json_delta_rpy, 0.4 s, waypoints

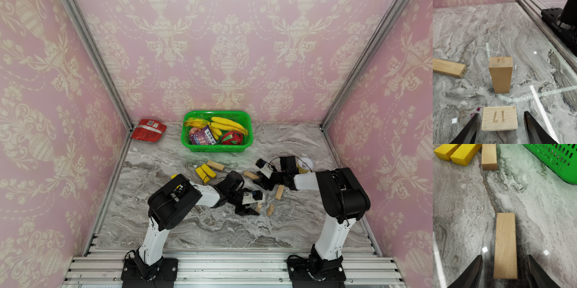R 383 -136 21, 38 67 -63, 87 -50 0, 52. L 225 -115 39, -16 -85 -49, -98 19 -1, 48. Camera -109 58 897, 62 0 -78, 0 -100 0

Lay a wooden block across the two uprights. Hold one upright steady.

{"right": {"position": {"x": 0.7, "y": -1.3, "z": -2.4}, "rotation": {"roll": -0.4, "pitch": 0.2, "yaw": -0.7}, "grip": 0.00}, "left": {"position": {"x": 1.4, "y": 0.1, "z": -1.1}, "rotation": {"roll": 0.3, "pitch": 0.2, "yaw": 0.4}, "grip": 0.21}}
